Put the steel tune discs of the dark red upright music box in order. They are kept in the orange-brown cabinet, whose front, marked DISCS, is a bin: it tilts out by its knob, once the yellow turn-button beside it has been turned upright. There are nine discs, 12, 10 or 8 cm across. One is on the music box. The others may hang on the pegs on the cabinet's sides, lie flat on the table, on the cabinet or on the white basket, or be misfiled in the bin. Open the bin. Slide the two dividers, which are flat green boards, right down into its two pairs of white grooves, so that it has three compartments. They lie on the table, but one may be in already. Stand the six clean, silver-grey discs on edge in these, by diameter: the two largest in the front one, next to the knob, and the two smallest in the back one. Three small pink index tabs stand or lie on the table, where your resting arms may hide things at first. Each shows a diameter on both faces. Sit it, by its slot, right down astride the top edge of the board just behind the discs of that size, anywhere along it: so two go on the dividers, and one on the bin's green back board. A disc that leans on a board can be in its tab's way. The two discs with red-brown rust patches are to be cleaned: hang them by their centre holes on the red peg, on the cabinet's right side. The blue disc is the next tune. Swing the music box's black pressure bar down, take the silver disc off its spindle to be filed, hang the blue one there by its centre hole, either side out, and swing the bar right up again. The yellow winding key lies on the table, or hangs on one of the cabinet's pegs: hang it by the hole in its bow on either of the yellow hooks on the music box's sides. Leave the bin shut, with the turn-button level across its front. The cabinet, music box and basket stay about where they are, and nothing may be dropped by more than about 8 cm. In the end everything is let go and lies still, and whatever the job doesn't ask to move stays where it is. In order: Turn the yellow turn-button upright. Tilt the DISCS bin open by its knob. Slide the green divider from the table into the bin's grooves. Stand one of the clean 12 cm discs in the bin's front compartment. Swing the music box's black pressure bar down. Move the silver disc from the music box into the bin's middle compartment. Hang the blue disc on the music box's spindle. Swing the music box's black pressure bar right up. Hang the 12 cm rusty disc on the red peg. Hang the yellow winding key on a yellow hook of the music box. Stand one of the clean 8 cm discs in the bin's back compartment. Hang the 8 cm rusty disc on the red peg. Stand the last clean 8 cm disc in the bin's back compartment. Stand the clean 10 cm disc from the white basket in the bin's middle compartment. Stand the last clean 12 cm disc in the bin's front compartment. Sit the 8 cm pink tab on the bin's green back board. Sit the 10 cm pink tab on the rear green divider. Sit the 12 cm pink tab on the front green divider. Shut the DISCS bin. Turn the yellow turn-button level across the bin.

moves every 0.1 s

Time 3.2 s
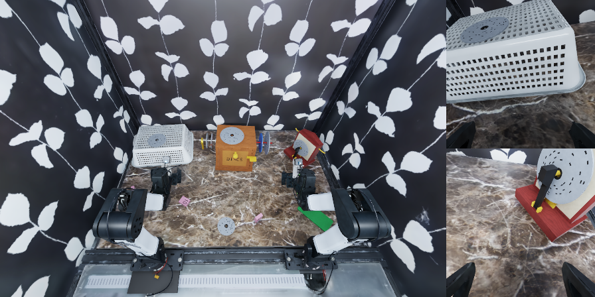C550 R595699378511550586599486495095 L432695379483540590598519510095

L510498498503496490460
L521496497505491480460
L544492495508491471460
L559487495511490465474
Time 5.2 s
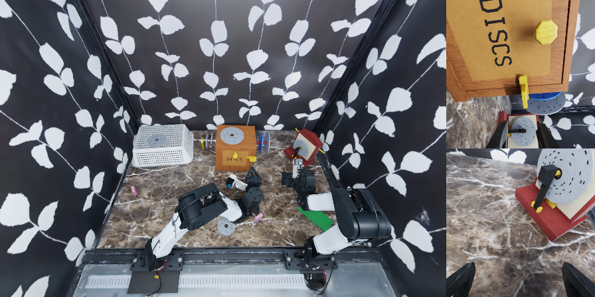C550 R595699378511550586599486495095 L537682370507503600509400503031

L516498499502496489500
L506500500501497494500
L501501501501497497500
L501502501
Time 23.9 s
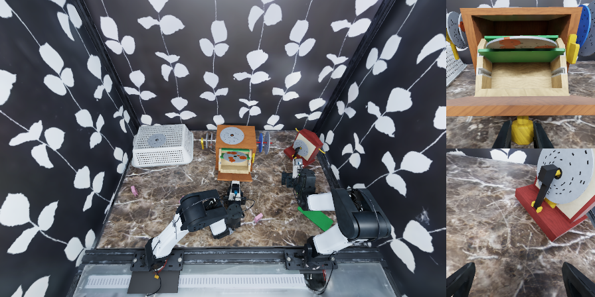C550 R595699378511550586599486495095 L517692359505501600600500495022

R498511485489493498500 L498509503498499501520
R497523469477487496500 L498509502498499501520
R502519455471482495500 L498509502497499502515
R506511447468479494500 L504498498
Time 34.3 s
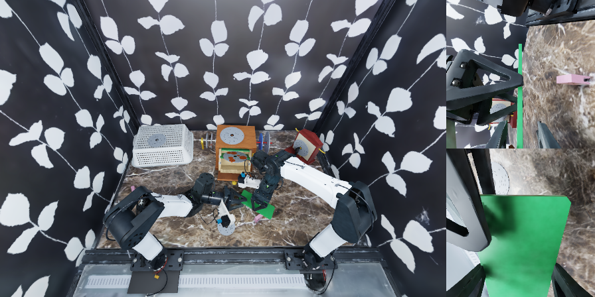C550 R538684327477594473545535582071 L526681327597523494476594476031

hold
hold
hold
hold
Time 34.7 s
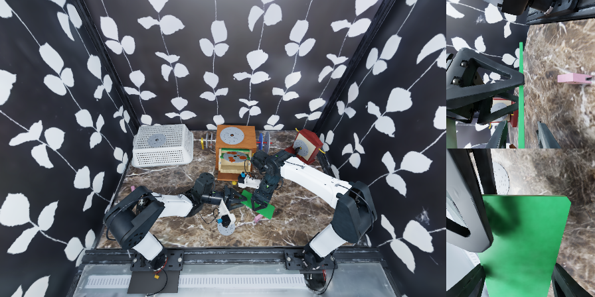C550 R538684327477594473545535582071 L526681328597523495476594476031

L500501499500501501469
L500501499500501501469
L499501499500501501488
L499502499
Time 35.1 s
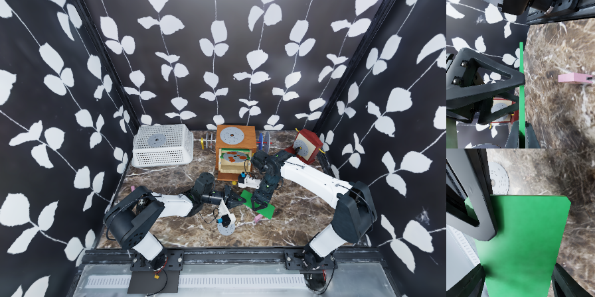C550 R538684327477594473545534582071 L526681328597523495476594476005

L499501499
hold
L499502499
L499502499
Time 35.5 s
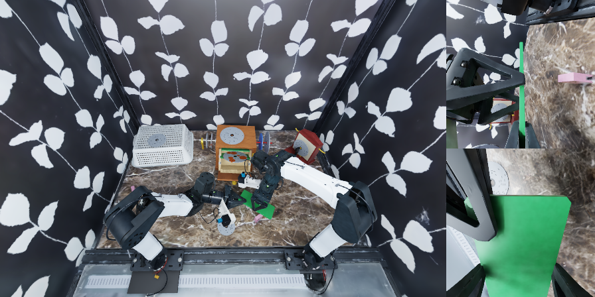C550 R539684327477594473545534582071 L526681328597523494476594477005

L499501499
L499502499
L499502499
L499501499
L499502499
L499502498
L499501498
L499501498
L499501499
L499501499
L499501499
R501500498499499499525 L499501498
R503500496498499498525 L499502498
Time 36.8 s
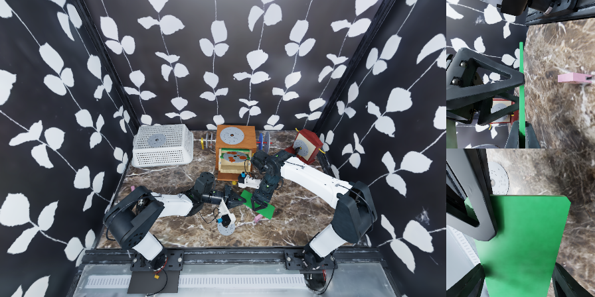C550 R538684327477594474545534582083 L526681327597524494475594476005

R506491498498499498523 L498505499496499502495
R510483500498499496500 L499503502496497501495
R512466508505501496500 L495489506494492501495
R515454513511502496500 L490475509492487500495
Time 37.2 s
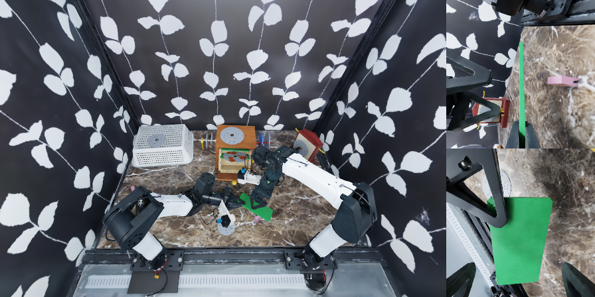C550 R537677330476594478544531584095 L524683326596528494471590468005

R514442512522503497500 L481456525493480497495
R513432508531503498500 L474445540494475494495
R510434502533502499500 L471462556493474495495
R506440500532502499500 L474477563493476496495
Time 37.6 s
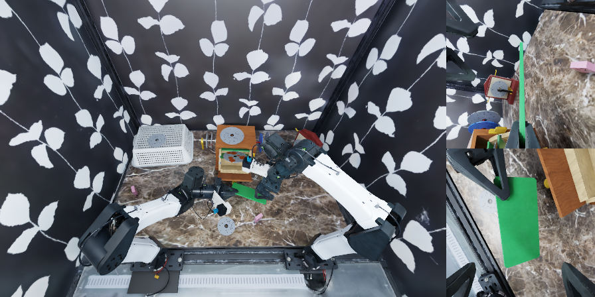C550 R538653332470595509542505591095 L516671336596525512482588456005

R506459502523504498500 L479494562494480497495
R505473505517505497500 L482504560495483497495
R505489508510505497500 L484508559497485497495
R505497507506505497500 L484505560500486496495
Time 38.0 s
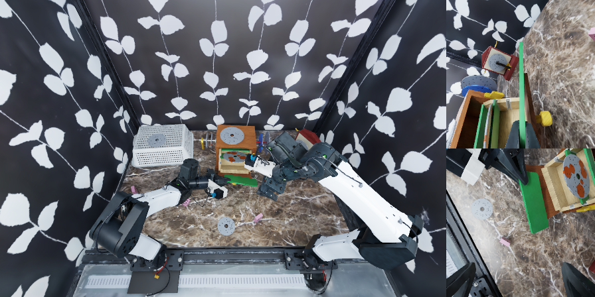C550 R538644332469592524541490590095 L509677352593529524490581443005

R505500506503505497500 L486501554503487497495
R504500506502504498500 L490495545505490496495
R503501505502503498500 L496489536508494496495
R503501504502503499500 L499488532509496496495
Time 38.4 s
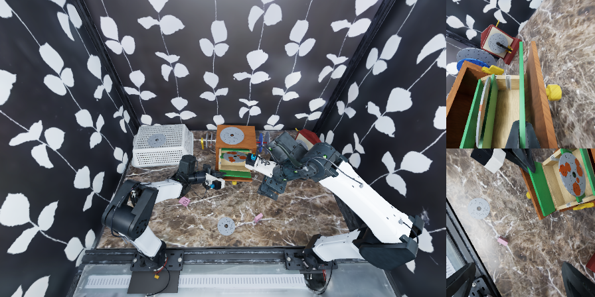C550 R539644332471592526543488590095 L505682362590531530494578438005

R502501504501503499500 L500488528509497496495
R501501503 L501489524509498497495
L502487519509498497495
L502485516509499496495
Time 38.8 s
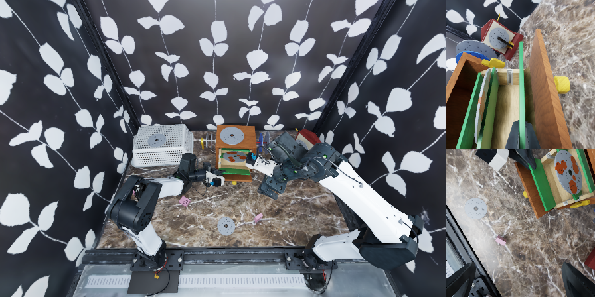C550 R539644333472592528545487589095 L505683365590531532495578438005

L502483514509499496495
L502484513509499497495
L502484513508499497495
L502484513508499497495
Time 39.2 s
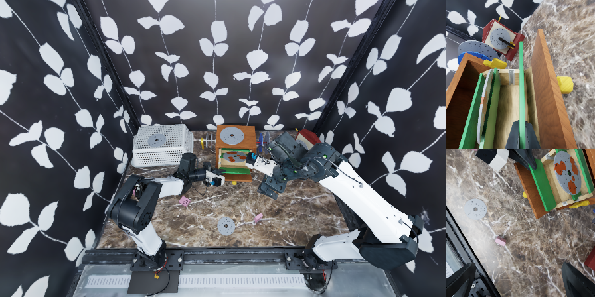C550 R539644333472592528545487588095 L505682366590529532496579439005

L501485511508499497495
L500490508506499498495
L500494504504499498495
L500497502
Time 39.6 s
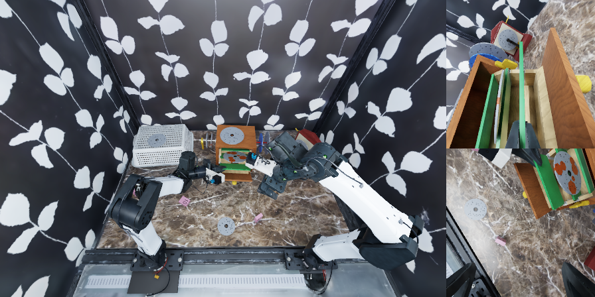C550 R539644333472592528545487588095 L506679369590526534498583444005

hold
hold
L500503499
L500503499
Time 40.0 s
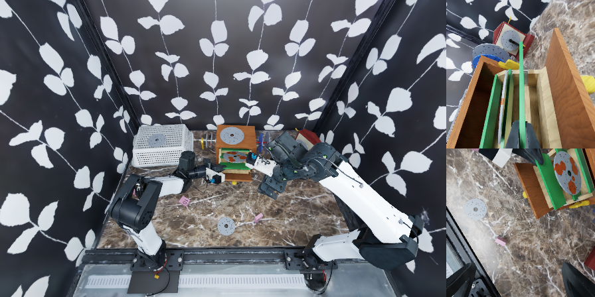C550 R539644333472592528545487588095 L506678369591524535499584445005

L500503499
L500503499
L500503499
L500503499
L500503499
L502503497499500502495
L505503496499500504495
L504503497499499504495
L503501497
L502497498
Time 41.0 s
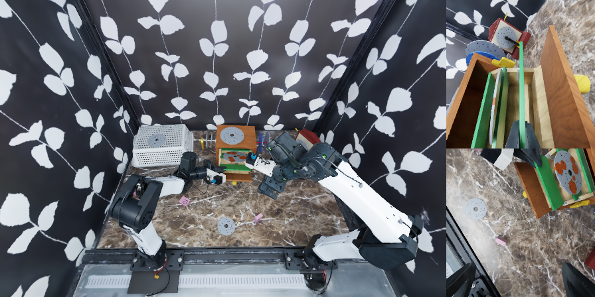C550 R539644333472592528545487588095 L506681369589528535498582443005

L502495499
L502495499
L502494499
L502493499
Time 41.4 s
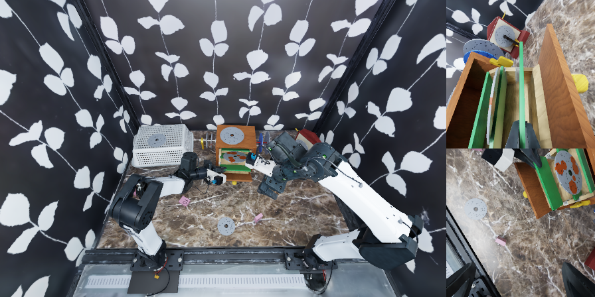C550 R539644333472592528545487588095 L506681369589529535497582442005

L501493499
L501493500
L501495501
L501498501
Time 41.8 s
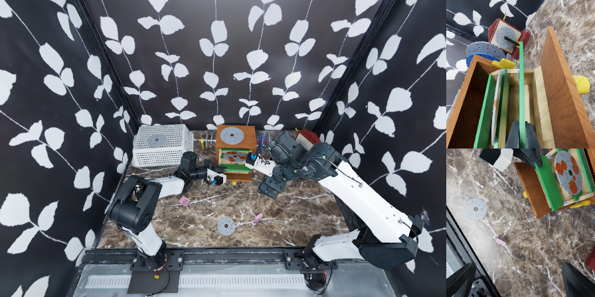C550 R539644333472592528545487588095 L506680368589528536496583444005

L501498501
L500498501
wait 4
L498501504
L497502508
L498503509
L498507508
L498513507
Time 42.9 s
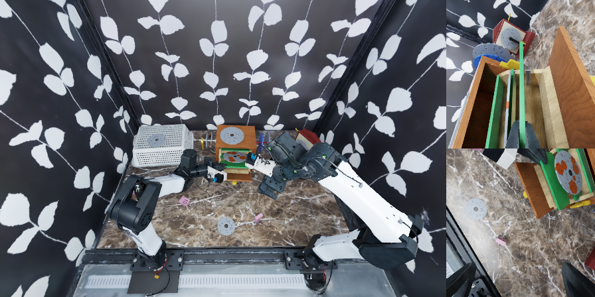C550 R539644333472592528545487588095 L507677371589526537497584446005

L498515506497500500495
L498515506497501500495
L498514507
L498512507
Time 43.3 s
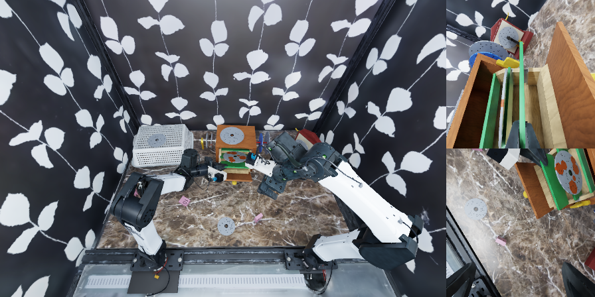C550 R539644333472592528545487588095 L507679372590527535496583445005

L497512506
L496511505
L496511505
L496511505
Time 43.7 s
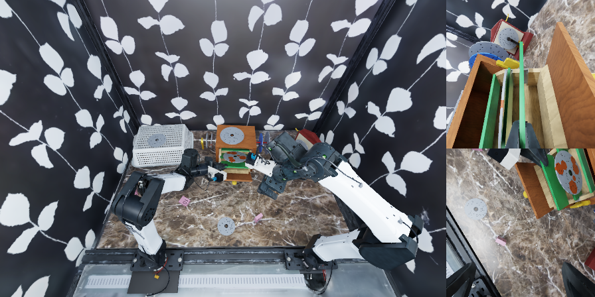C550 R539644333472592528545487588095 L507679372590526534496584445005

L496511505
L496510505
L497509503498497501495
L497508503498497502495
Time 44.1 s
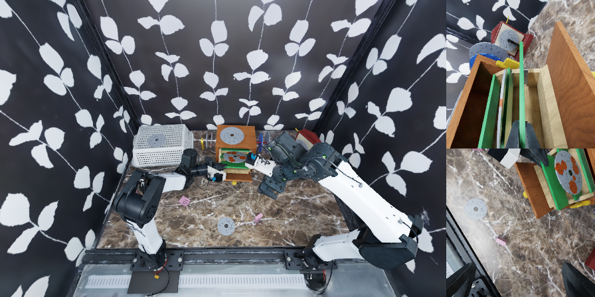C550 R539644333472592528545487588095 L507680372591525533497584446005

L497508502498497502495
L497508502498497502495
L497507502498497502495
L497507502498497502495
L497507502498497502495
L497507502498497502495
L497507502498497502495
L497507502498497502495
L497507502498497502495
L498507501498498502495
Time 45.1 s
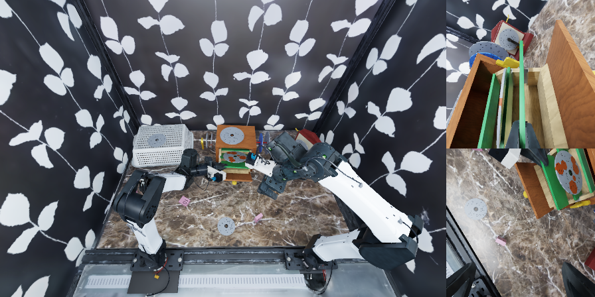C550 R539644333472592528545487588095 L507680372591525534497584446005

L498506501498498501495
L498506500
L498505500
L499504499
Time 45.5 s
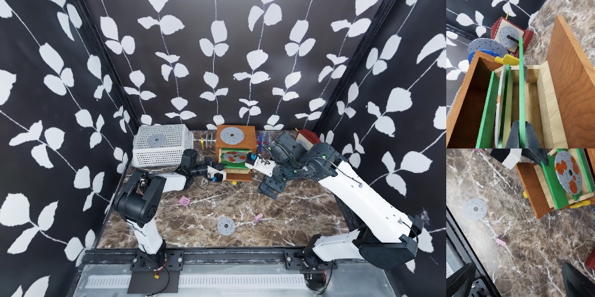C550 R539644333472592528545487588095 L507681373590526535497584446005

L500503498
L500502498
L500501498
L501500498
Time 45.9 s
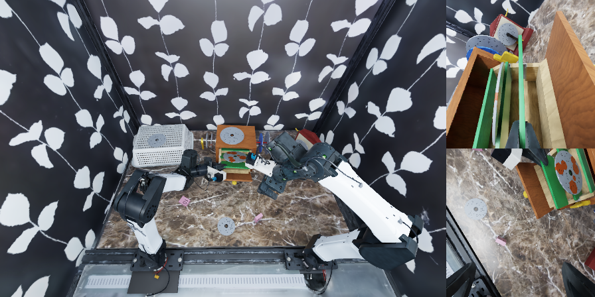C550 R539644333472592528545487588095 L506682373589527536497583445005

L501500497
L501499497
L501499497
L501499497
L501498498
L501498498
L501498498
L503495497501503499495
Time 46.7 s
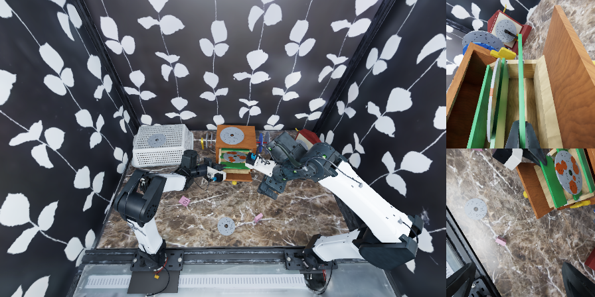C550 R539644333472592528545487588095 L506683374588529537497582443005

L503494497501503498495
L503494497501503498495
L503496498500503498495
L503498500500503499495
L502499502500503499495
L502501505500503499495
L503503508500503499495
L504505510500504498495
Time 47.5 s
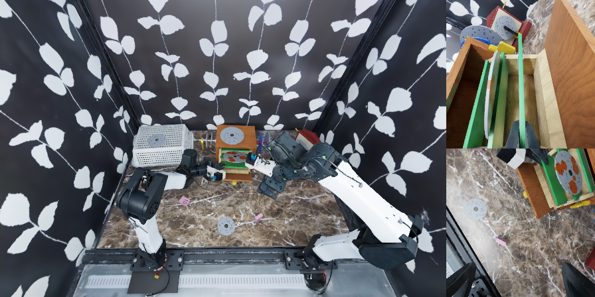C550 R539644333472592528545487588095 L505685376588529537497582444005

L505506512500504498495
L504507514500503498495
L503507512500503498495
L503507510
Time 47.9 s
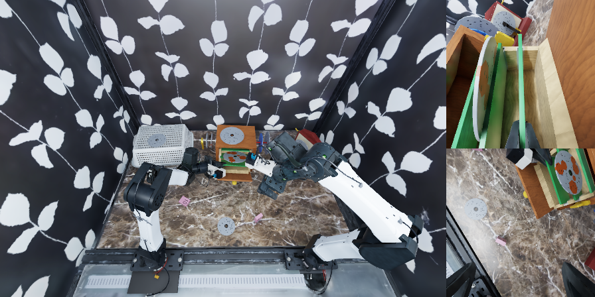C550 R539644333472592528545487588095 L506688381589529536496583444005

L502504506
L502504505
L502504503
L502504503
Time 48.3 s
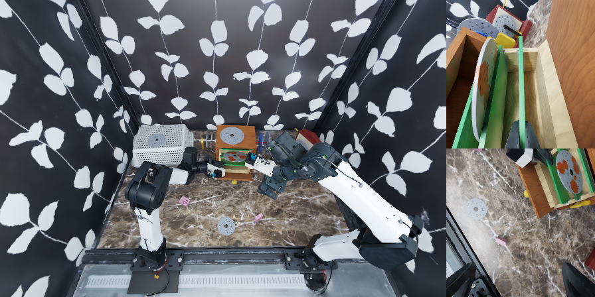C550 R539644333472592528545487588095 L506688381590527535497583444005

L502504503
L502504503
L502504503
L502504503
L502504503
L502504503
L502504503
L502504503
L502504503
L504502501499498502495
L505500500498496504495
L505502502498495504495
L504504505498494505495
L504503505499495504495
L503502502499497503495
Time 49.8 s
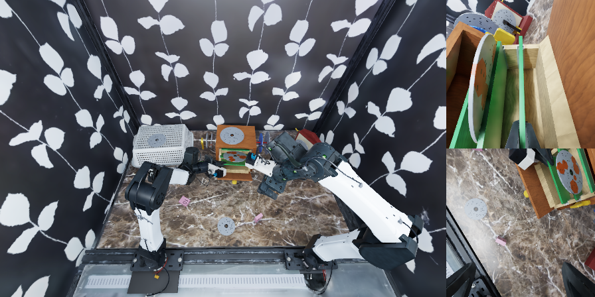C550 R539644333472592528545487588095 L506688382588529537497583444005

L502502502499498502495
L502502502499498502495
L503502502499498502495
L503502502499498502495
L502502502499498502495
L502501502499498502495
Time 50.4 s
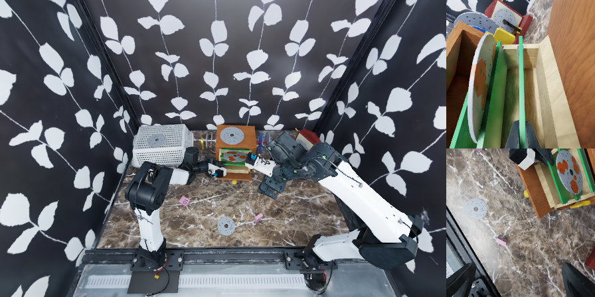C550 R539644333472592528545487588095 L506688382588529538497583444005

L502501502499498502495
L502501502
L502501502
L502501502
L502501502
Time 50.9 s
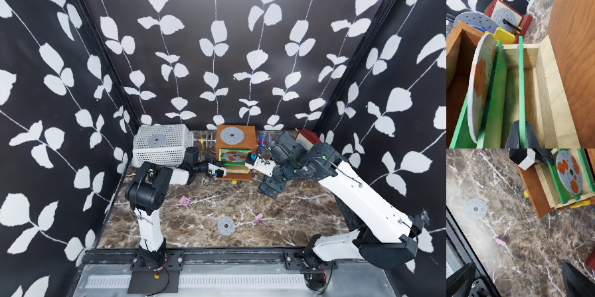C550 R539644333472592528545487588095 L506688382588529538497582444005

R503500514503508503460 L503501501499498502514
R506499528505516506460 L503501501499499502508
R514502546507526509460 L499500499499499502506
R521502559509534511464 L495496499
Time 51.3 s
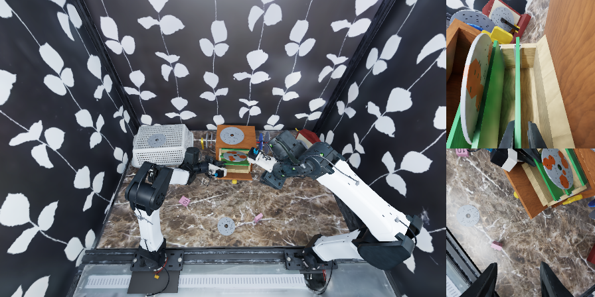C550 R542646340473591533558488581040 L506689382587531538496581442014

R525503565510538512473 L489496495
R526502567511539512490 L485494490
R526502569511539513500 L477490487
R526503570511540512500 L471487485
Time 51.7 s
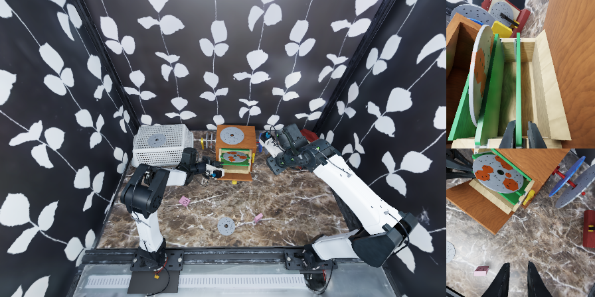C550 R551650359481586547585491552022 L501689380585533540496581441014

R527504569511540512500 L474486486
R527504567511539511500 L481484487503503498500
R526504561510536510500 L494482488504506497500
R525502556509533509500 L503477491507507496500
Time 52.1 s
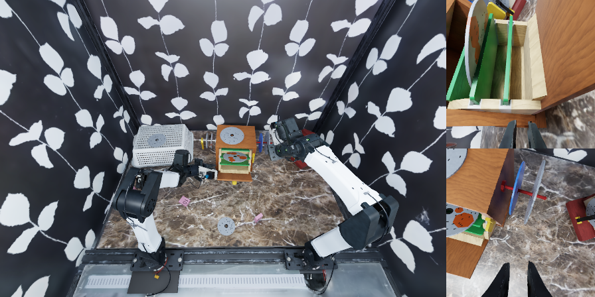C550 R559657376493584554598496518022 L493691378582539541497576435014

R519496546509526507500 L507473494509507496500
R514489538510521506500 L507473496510507495500
R509484526510514504500 L507472496511507495500
R506484517509509503500 L507473497511507495500
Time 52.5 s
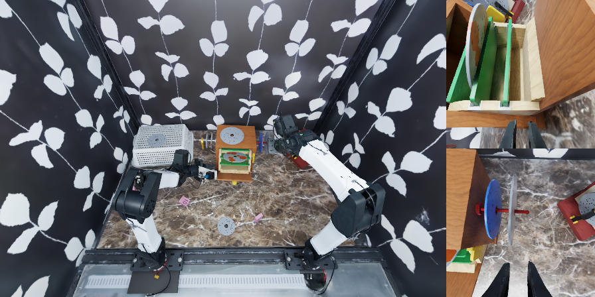C550 R562659385499582557600500501022 L493690377583538540496577436014

R505485512507506502500 L506475498510506496500
R504486510506504501500 L505482499508504497500
R504486509506504500500 L503491499504503498500
R504486509506504500500 L502497500
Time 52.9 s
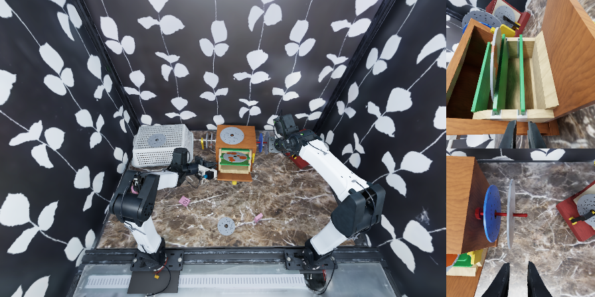C550 R563657386500581559600501499022 L495684377586532539496582442014

R504488508505503500500
R502493506503502500500
R501497503
L500502501
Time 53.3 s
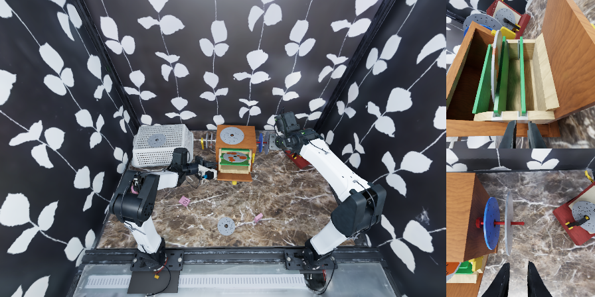C550 R563655388502578562600501496022 L495684377587531539496582443014

L500502501
L500502501
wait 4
R496502503
R493503506501501501500
R488506511
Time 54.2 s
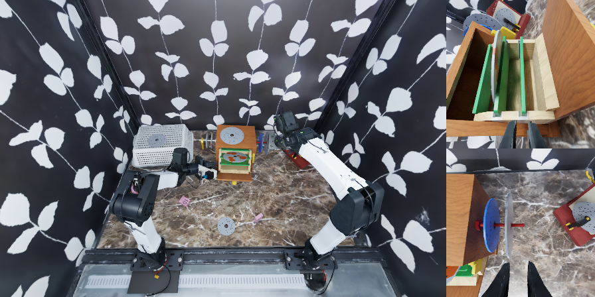C550 R563656389502579562600501495022 L495684377587531539496582443014

R485509515501500501500 L499501501
R486510516
R490511515
R495511513
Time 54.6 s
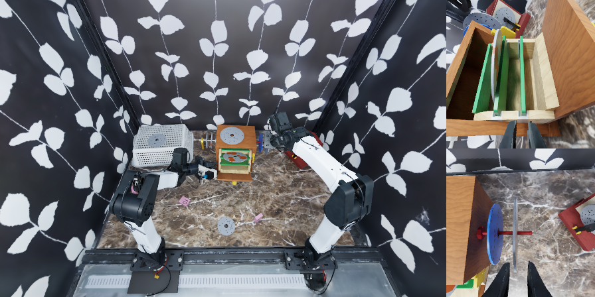C550 R560660394502579562600501495022 L495684377587532539496582443014

R497511513
R499514512
R500518511499500499500
R500516507
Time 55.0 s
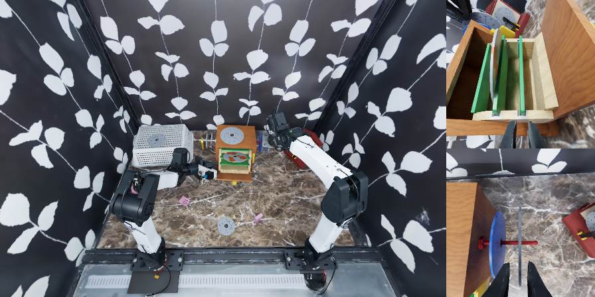C550 R559662397502578563600502495022 L495685377586532539496581442014

R501513503
R502507500
R502503499
R502503499
R502503499
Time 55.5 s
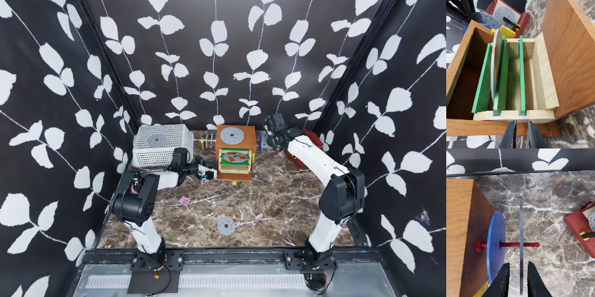C550 R559664398502578562600502495022 L495684377586532539496581442014

R502503499
R502503498
R501503498
R501502498
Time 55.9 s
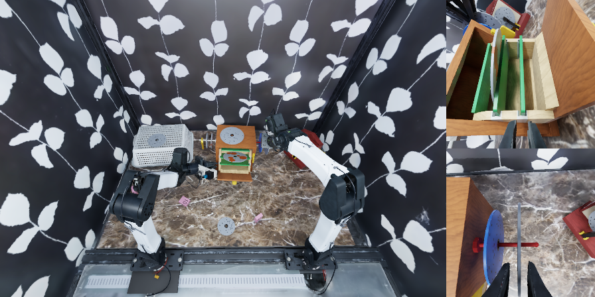C550 R559665398502579562600501495022 L495684377586532539496581442014

hold
hold
hold
R500499499501499501479
